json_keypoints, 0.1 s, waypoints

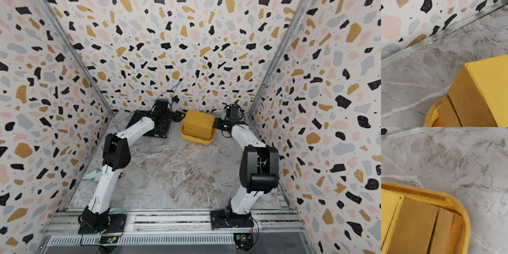R 486 -298 160, 69 16 -70, -7 -96 -28, 52. L 578 -65 162, 56 -69 -46, -68 -70 22, 52. Camera -62 -91 791, 64 -3 -77, -3 -100 2
{"right": {"points": [403.3, -316.7, 244.8, 488.8, -263.6, 170.2, 484.0, -332.1, 150.2]}, "left": {"points": [510.2, 17.9, 217.0, 553.4, -89.7, 169.5, 601.8, -39.5, 153.8]}}

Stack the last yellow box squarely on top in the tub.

{"right": {"points": [392.1, -332.3, 245.8, 478.6, -287.4, 167.0, 469.6, -357.0, 150.5]}, "left": {"points": [513.8, 38.8, 220.0, 563.3, -62.8, 165.8, 607.8, -7.8, 151.5]}}
